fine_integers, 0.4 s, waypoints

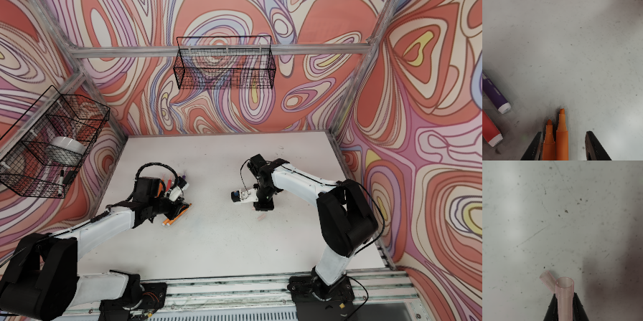R 269 -117 62, -2 18 -98, 100 2 -2, 13. L 302 179 57, 47 -45 -76, -68 -73 2, 35. Camera -86 -45 792, 63 -2 -78, -4 -100 -1
26904,-11677,6245,-20942,-21328,-1732,1332,30216,17874,5724,25313,-9817,9354,3500

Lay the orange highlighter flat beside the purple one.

27227,-11298,7746,-20930,-21357,-2067,0,30223,17873,5729,25313,-9817,9354,3610
